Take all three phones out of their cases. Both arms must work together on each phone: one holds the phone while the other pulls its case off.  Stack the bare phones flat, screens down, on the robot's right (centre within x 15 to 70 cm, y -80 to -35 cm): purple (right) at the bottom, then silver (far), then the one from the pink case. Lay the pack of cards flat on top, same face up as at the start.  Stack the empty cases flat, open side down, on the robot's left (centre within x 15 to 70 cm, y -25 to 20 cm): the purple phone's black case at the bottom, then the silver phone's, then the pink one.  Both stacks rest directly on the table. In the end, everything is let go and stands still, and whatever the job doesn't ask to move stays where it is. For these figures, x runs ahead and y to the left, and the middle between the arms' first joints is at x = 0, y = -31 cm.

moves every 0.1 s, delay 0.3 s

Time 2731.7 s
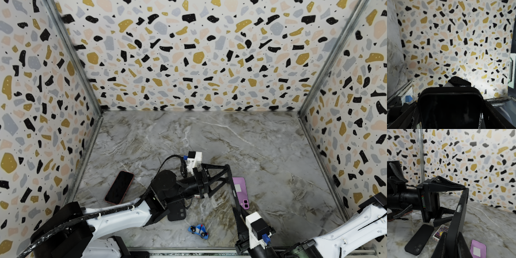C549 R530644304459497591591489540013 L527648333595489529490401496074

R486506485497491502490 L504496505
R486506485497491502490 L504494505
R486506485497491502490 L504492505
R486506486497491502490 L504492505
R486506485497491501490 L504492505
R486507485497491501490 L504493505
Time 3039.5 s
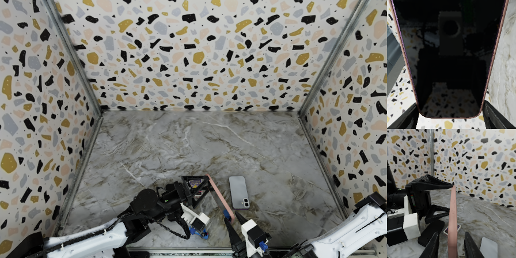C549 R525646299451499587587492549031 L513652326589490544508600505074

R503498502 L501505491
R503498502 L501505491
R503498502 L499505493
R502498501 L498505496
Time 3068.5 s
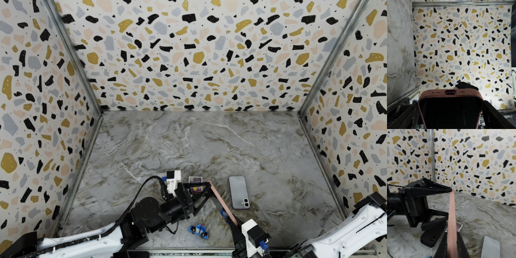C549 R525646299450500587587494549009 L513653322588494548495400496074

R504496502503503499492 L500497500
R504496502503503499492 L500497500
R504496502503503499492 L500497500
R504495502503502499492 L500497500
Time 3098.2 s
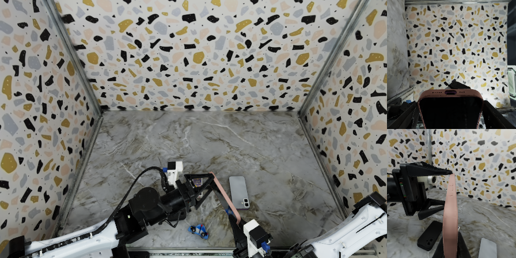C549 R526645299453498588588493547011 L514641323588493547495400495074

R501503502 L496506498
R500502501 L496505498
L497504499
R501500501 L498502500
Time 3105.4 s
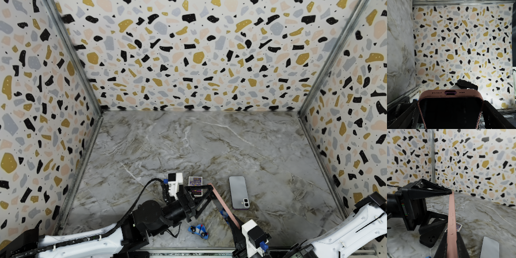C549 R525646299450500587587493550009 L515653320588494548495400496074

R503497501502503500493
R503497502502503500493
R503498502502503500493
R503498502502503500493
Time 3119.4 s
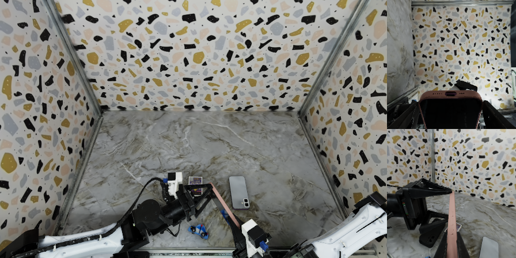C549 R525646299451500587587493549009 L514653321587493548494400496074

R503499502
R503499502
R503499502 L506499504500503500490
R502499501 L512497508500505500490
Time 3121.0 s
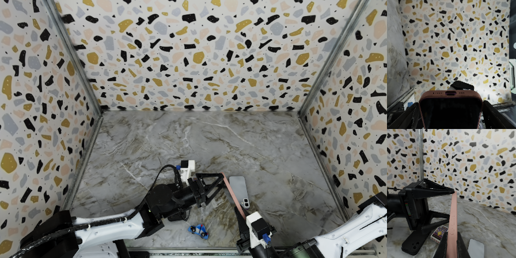C549 R531644305460497591591487540009 L524650329591488540490401491074

R482503479495491506492 L519496503498506500490
R480503478495490506492 L520496502498506500490
R480503477495490506492 L518496501498506500490
R479503476495490506492 L516496499497505501490
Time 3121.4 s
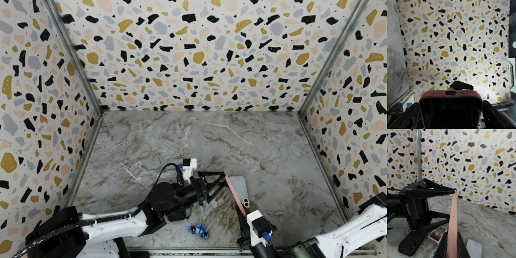C549 R532644306461497592591486538009 L525650330591487538490401491074

R478503475495489506492 L514496498497505501490
R478503475495489506492 L514498498497504501490
R478503475495489506492 L515500499496504502490
R478503475495489506492 L514500499496504502490
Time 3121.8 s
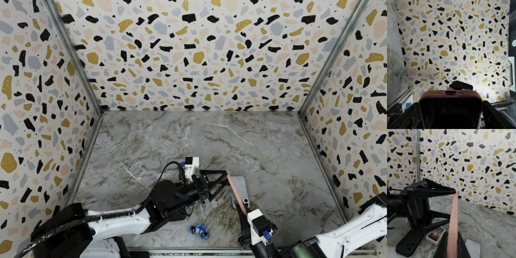C549 R532644307462497592592486537010 L526650331592486537489401491074

R478503475494489507491 L514500499497504502490
R478503475494489507491 L514500499496504502490
R478503475495489507491 L514500499496504502490
R478503475495489506491 L514500499496504502490
R478503475495489506491 L514500499496504502490
R478503475495489506491 L514500499496504502490
R478503475494489507491 L514500499496504502490
R478503475494489507491 L514501499496504502490
R478503475495489507491 L517500500497505502490
R478503475495489507491 L519500501497506502490
R478503475494489507491 L521499502497506501490
R477504475494489507491 L518496500497506500490
R477504474495489506491 L517497500497505501490
R476504474494489507491 L515498499497504501490
R476504473494489507491 L516501499496504502490
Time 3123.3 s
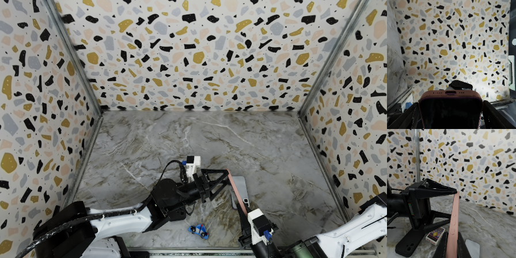C549 R533644307462497593592485537010 L528650331592486535488401491074

R476504473494489507491 L516501499496504502490
R476504473494489507491 L515501499496504502490
R476504473494489507491 L515501499496503502490
R476504473494489507491 L515501499496503502490
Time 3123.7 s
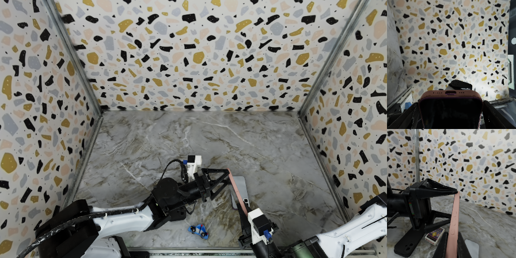C549 R533644307462497593592485537011 L528650332593485534488401490074

R476504473494489507491 L515501499496503502490
R476504473494489507490 L515501499496503502490
R476504473494489507490 L515501499496503502490
R476504473494489507490 L515501499496503502490
R476503473494489507490 L515500499496503502490
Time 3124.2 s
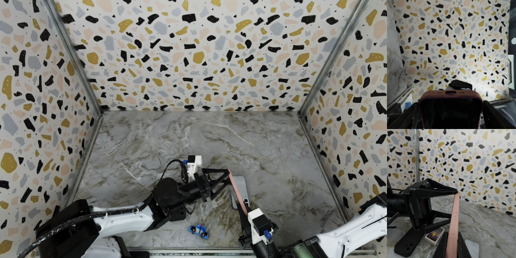C549 R533644307462497593592485537011 L528650332593485534488401491074

R475503473494489507490 L515500499496503502490
R475503473494489507490 L517500500496504502490
R475503473494489507490 L520499501497505502490
R475502473494489507490 L522498502497506502490
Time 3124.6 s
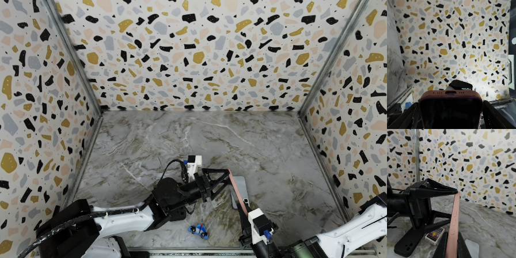C549 R533644307462497593592485537011 L528650332593486534488401491074

R474502473494489507490 L521498502497506501490
R474501472494489506490 L519498501497505501490
R473501472494488506490 L517498499497504501490
R473501472494488507490 L516497499496504501490
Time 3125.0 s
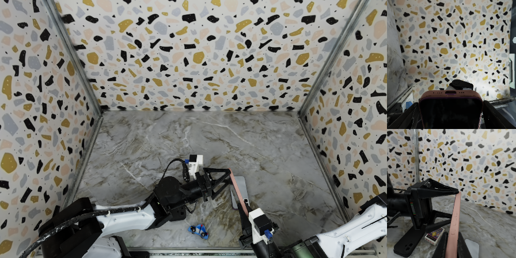C549 R533645308463497593592486537012 L529650332593486533489401491074

R473501471494488507490 L516498499496503501490
R473501471494488507490 L516498499496503502490
R473501471494489507490 L515498499496503501490
R473501471494489507490 L516498499496503501490
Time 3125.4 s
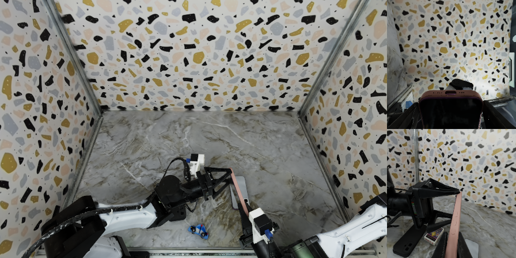C549 R534645308463497593592485537012 L530650332594486532488401491074

R473501471494489507490 L516498499496503502490
R473501471494489507490 L515498499496503501490
R473501471494489507490 L516498498496504501490
R473501471494489507490 L515498498496504501490
R473501471494489507490 L515498499496503501490
R473501471494489507490 L515498499496503501490
R473501471494489507490 L514498501496503501490
R473501471494489507490 L514498504496503501490
R473501471494489507490 L514497504496503501490
R473501471494489506490 L514497503496503501490
R473501471495489506490 L513497502497503501490
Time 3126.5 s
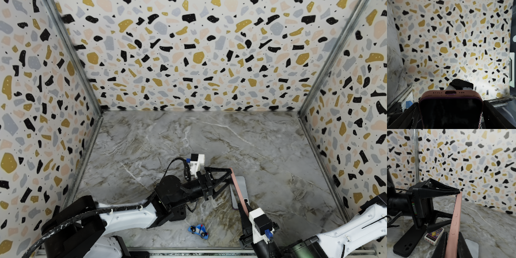C549 R534645308463497593592486537012 L530650332594486532488401491074

R473501471495489506490 L513498502496502501490
R473501471494489506490 L513498503496502501490
R473501472494489506490 L513498502496502501490
R473501472494489506490 L513498502496502501490
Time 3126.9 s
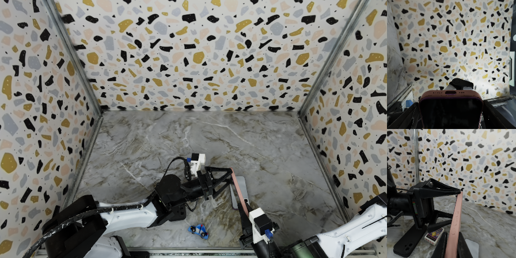C549 R534645308463497593592486537013 L530650333594486530488401491074

R473502471494489506490 L513498502496502501490
R473502471494489506490 L513499502496502501490
R473502471494489506490 L513498502496502501490
R473502471494489506490 L513499502496502501490
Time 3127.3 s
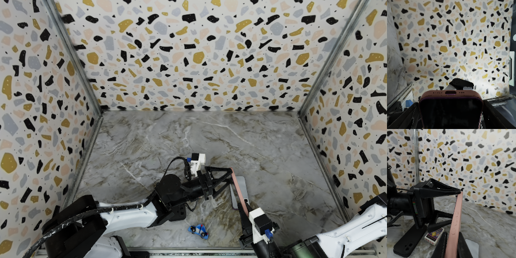C549 R534645308462497593592486537013 L530650333594486530488401491074

R473502472494489506490 L513498502496502501490
R473502472494489506490 L513498502496502501490
R473501471494489506490 L512498505496502501490
R473502471494489506490 L511498507496502501490
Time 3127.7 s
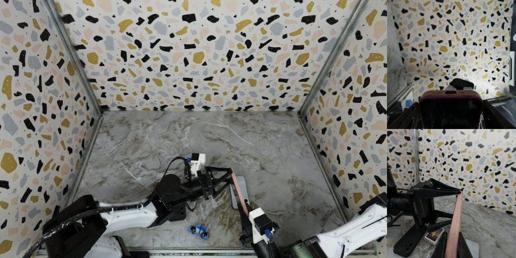C549 R534645308462497593592486537013 L530650333594486530488401491074

R473502471494489506490 L511498507496502501490
R473502472494489506490 L511498507496501501490
R474502472494489506490 L511498507496501501490
R474502472495489506490 L511498507496501501490
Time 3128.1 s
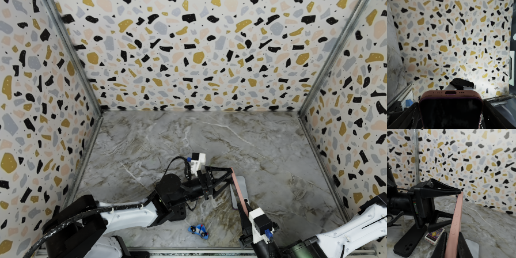C549 R533644308462497593592486537013 L531650333595486529488401491074

R474502472494489506490 L511499507496500501490
R473502472494489506490 L510498507496500501490
R473501472495489506490 L510498507496500501490
R473501472495489506490 L510498507496500501490
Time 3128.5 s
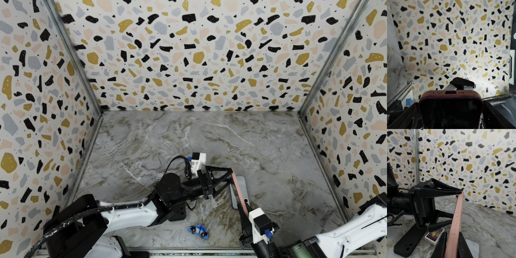C549 R533645308462497593592486537013 L531650333595486528488401491074

R473501472494489506490 L510498506496500501490
R474501472494489506490 L510498507496500501490
R474501472494489506490 L510498507496499501490
R474502472494489506490 L510498507496499501490
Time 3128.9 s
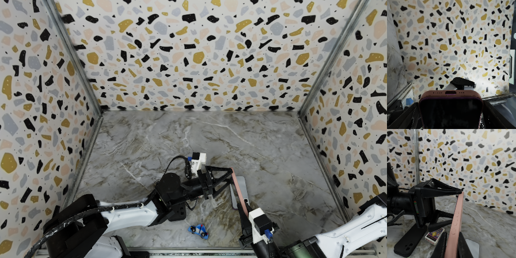C549 R533645308462497593592486537013 L531650333595486528488401491074

R474502472494489506490 L510499507496499501490
R474502472494489506490 L510499509496499501490
R474502472494489506490 L509498511496499501490
R474502472494489506490 L509498511496499501490
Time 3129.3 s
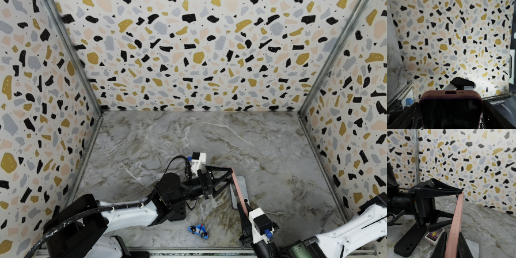C549 R533644308462497593592486537013 L531650333595486528488401491074

R473502472494489506490 L509498511496499501490
R473502472494489506490 L509499511496499501490
R473502472494489506490 L509499511496499501490
R474502472494489506490 L509499511496498501490
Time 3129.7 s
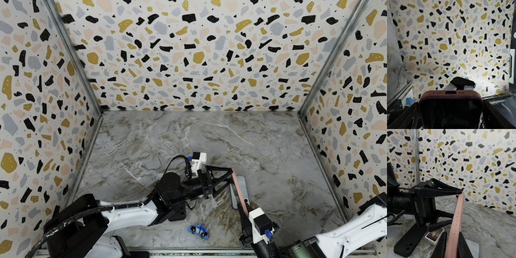C549 R533644308462497593592486537013 L531650333595486527488401491074

R474502472494489507490 L509498511496498501490
R473502472494489507490 L508498511496498501490
R473502472494489506490 L508498511496498501490
R474502472495489506490 L508498511496497501490
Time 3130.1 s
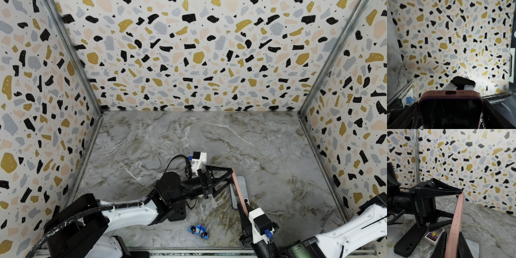C549 R533645308462497593592486537014 L531650333596486526488401491074

R474502472494489506490 L508498511496497501490
R474501472494489507490 L508498511496497501490
R474502472494489506490 L508498511496497501490
R474502472494489506490 L508498511496497501490
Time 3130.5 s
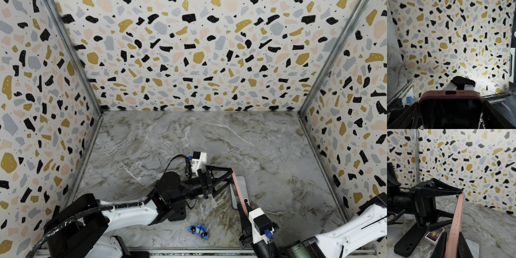C549 R533645308462497593592486537014 L531650333596486526488401491074

R474502472494489506490 L509496509497497501490
R474501472495489506490 L509494508499497502490
R474502472495489506490 L510492506500496502490
R474502472494489506490 L510490504501496502490
R474502472495489506490 L510490504501496502490
R474502472495489506490 L510490505502496501490
R474502472495489505490 L510490505502497501490
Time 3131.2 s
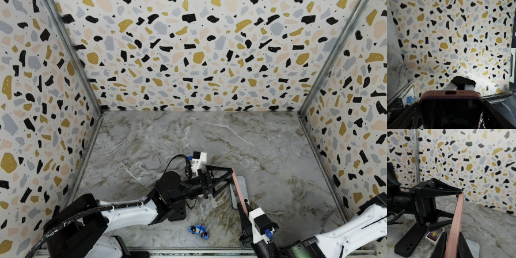C549 R533645308462497593592487537014 L531650333596487526489401491074

R474502472495489505490 L510490505502497501490
R474502472495489505490 L510490505502497501490
R474502472495489505490 L510490505502497501490
R474502472495489505490 L510490505502497500490
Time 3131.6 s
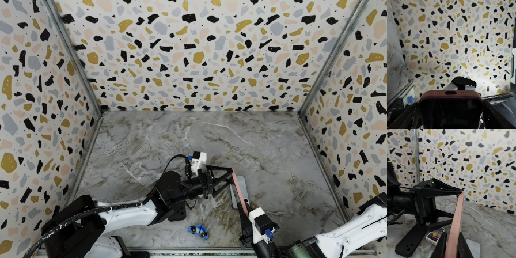C549 R533644308462497593592487537014 L531650333596488527490401491074

R474502472495489505490 L510490505502497500490
R474502472495489505490 L510490505502497500490
R474502472495489505490 L510490505502497500490
R474502472495489505490 L510490505502497500490
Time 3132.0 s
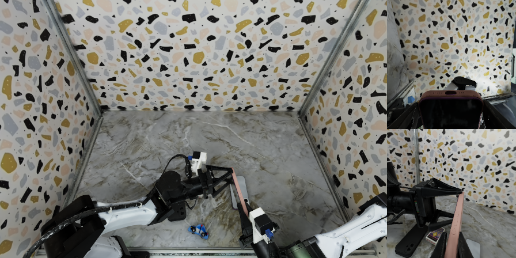C549 R533644308462497593592487537014 L531650333596488527490401491074

R474502472495489505490 L510490505502497500490
R474502472495489505490 L510490505502497500490
R474502472495489505490 L511494505499497500490
R474502472495489505490 L511497506498498499490
R474502472495489505490 L512499506496498499490
R474502472495489505490 L512502506494498498490
R474502472495489506490 L512506507492498498490
R473502472494489506490 L512509507490498498490
R473503471494489507490 L511509506490498499490
R473502471494489508490 L511509506490498500490
R473502471493488508490 L510509506489498500490
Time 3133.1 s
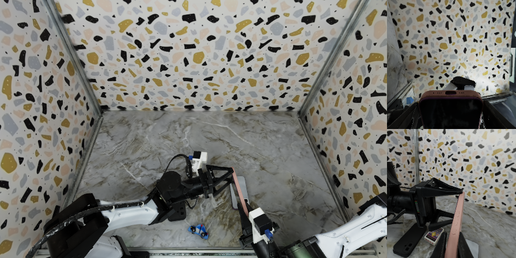C549 R534644308462497593592485537014 L531650333596486526488401490074

R473502471493488508490 L510509506489498501490
R473502471493488508490 L510509505489498501490
R472502471493488509490 L509510505489498501490
R472502471493488509490 L509509506489498501490
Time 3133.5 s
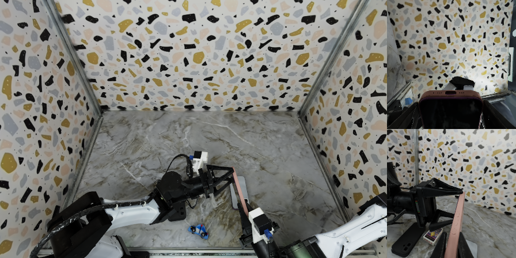C549 R534644308463497593592484536014 L532650333595485526487401490074

R473502471493488509490 L509510506489498501490
R473503471493488509490 L509510505489498501490
R473503471493489509490 L510510506489498501490
R473503471493489509490 L510510506489498501490
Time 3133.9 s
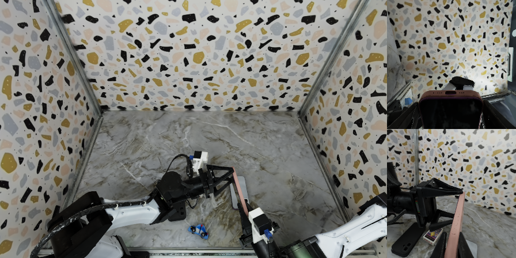C549 R534644308463497593592484536014 L532649333595484526487401490074

R473503471493488509490 L510511506489498502490
R473503471493488509490 L509511506489498502490
R473504471493488509490 L509511506489498502490
R473504471493488509490 L509508505491497502490
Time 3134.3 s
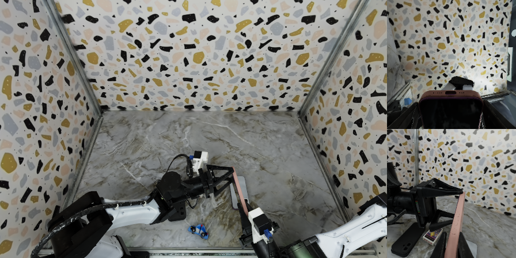C549 R533644308463497593592483536014 L532649333595484526486401490074

R473504471493488509490 L509506506492497503490
R473504471493488509490 L509503506493497503490
R473504471493488509490 L509501506495497503490
R473504471493488509490 L509502506495497503490
R474505471493488509490 L510502506495497503490
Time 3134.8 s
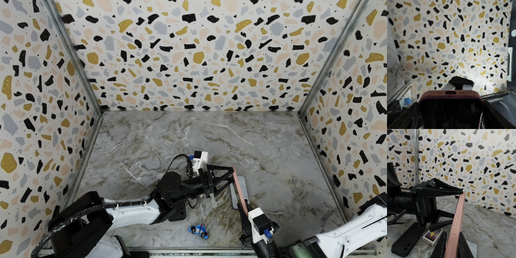C549 R533644308463497593592483536014 L532649333595484526486401490074

R474505471493488509490 L510502506495497503490
R474505472493488509490 L510502506495497503490
R474506472493488509490 L510503506495497503490
R475506472494488508490 L511503506495497503490
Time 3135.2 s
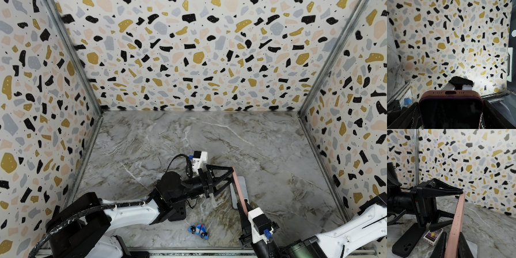C549 R533644308463497593592484536014 L531649333595484526486401490074

R475506472493488509490 L511503506495497503490
R475506472494488508490 L511503506495497503490
R475506472494488508490 L511503506495497503490
R475506472494488508490 L511503506495497503490
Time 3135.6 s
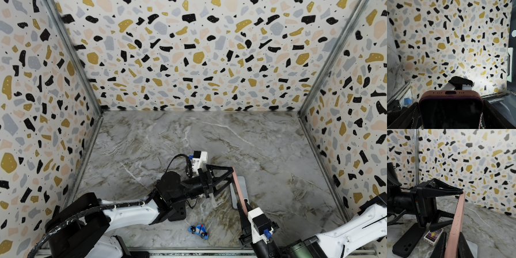C549 R533643308463497593592484536014 L531649333595484526486401490074

R475506472494488508490 L511503506495497503490
R475506472494488508490 L511503507495497503490
R475506472494488508490 L511503507495497503490
R475506472494488508490 L511503506495497503505
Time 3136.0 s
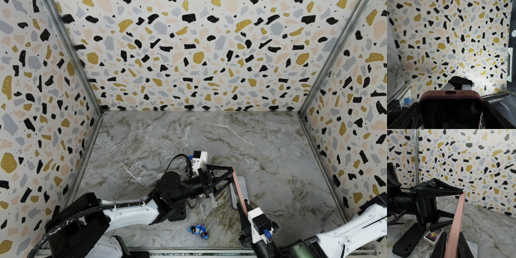C549 R533643308463497593592484536014 L531649333595484526486401490074

R475506472494488508490 L511503506495497503500
R475506472494488508490 L511503507495497503500
R475506472494488508490 L511504507495497503500
R475506472494488508490 L511504507495497503500
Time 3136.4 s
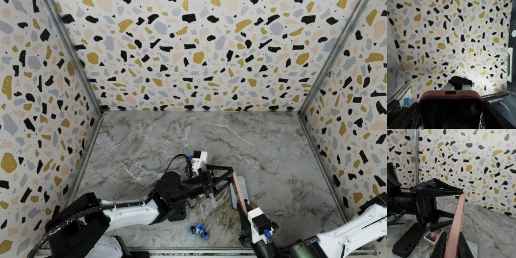C549 R533643308463497593592484536014 L531649333595484526486401490074

R475506472494488508490 L511504507495497503500
R475506472494488508490 L511504507495497503500
R475506472494488508490 L511504507495497503500
R475506472494488508490 L511504507495497503500
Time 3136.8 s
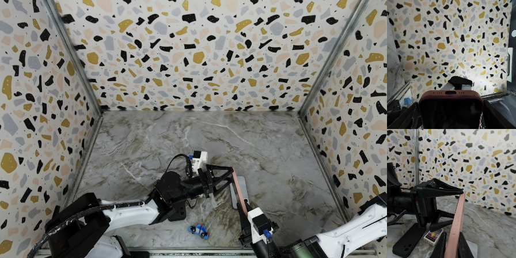C549 R533643308463497593592484536014 L531649333595484526486401490074

R475506472494488508490 L511504507495497503500
R475506472494488508490 L511504507495497503500
R475506472494488508490 L511504507495497503500
R475506472494488508490 L511503507495497503500
R476506472494488508490 L511503507495497503500
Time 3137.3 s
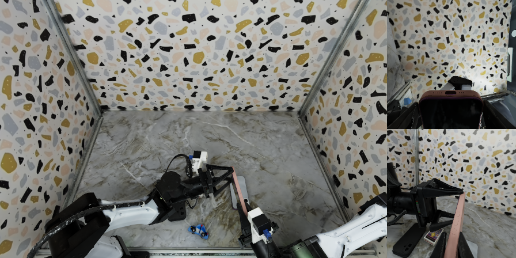C549 R533643308463497593592484536014 L531649333595484526486401490074

R476506472494488508490 L511504507495497503500
R476506472494488508490 L511504506495497503500
R476506472494488508490 L511503507495497503500
R476506472494488508490 L511503507495497503500
R476506472494488508490 L513501508495499503500
R476506472494488508490 L516500509495500503500
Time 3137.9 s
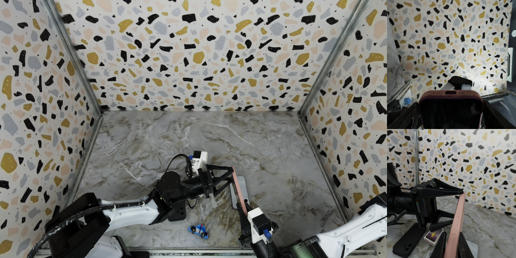C549 R533643308463497593592484536014 L531649333595484526486401490074

R476506472494488508490 L516499509495500503500
R475507472494488508490 L515500508495500503500
R474507472494488508490 L514501508495499503500
R474508472494488507490 L513501508495499502500
